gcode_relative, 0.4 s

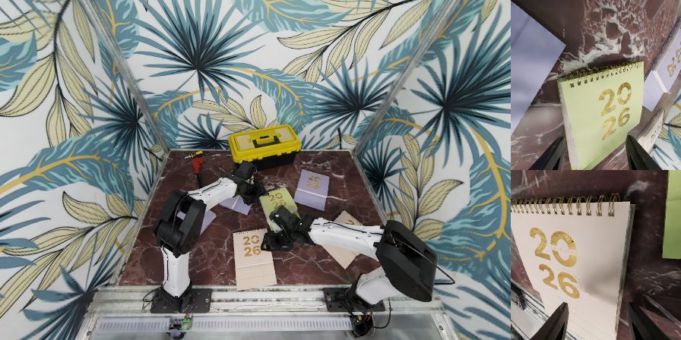R 170 -8 34, -8 49 -87, 11 -86 -50, 56. L 385 13 66, 18 -58 -80, 25 -75 61, 59. Camera -35 58 797, 62 -2 -78, -1 -100 1

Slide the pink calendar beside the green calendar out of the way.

T1 G91 G1 X0.7 Y50.3 Z4.9 A1.7 B-0.4 C0.5 S56.0
T2 G91 G1 X0.0 Y0.0 Z0.0 A0.0 B0.0 C0.0 S58.3
